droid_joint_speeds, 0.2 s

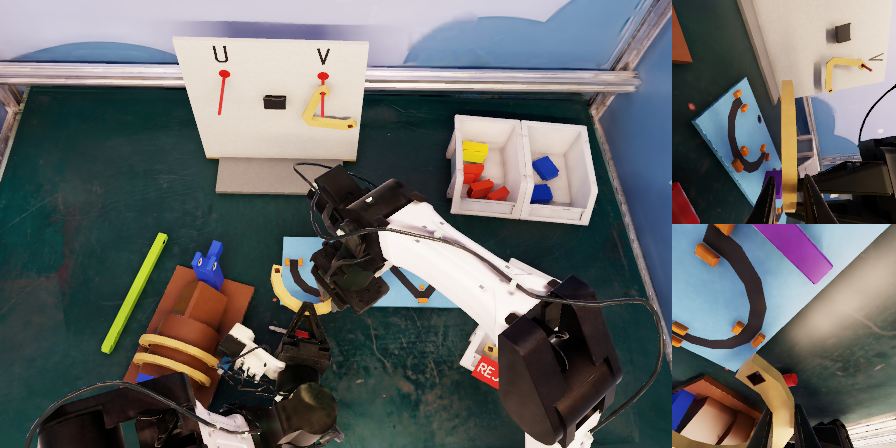R joints 37 115 93 -62 -15 88, 292 -31 81, -11 25 -96, -78 -62 -7, 13. L joints -69 114 35 63 -63 -92, 271 10 82, 99 -9 -14, 11 -24 96, 21. Camera -2 -3 859, 48 -4 -88, -2 -100 3

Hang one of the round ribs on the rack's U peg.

[0.00, 0.00, 0.00, 0.00, 0.00, 0.00, 1.00, -0.12, -0.25, -0.05, -0.48, -0.09, -0.29, 0.78]
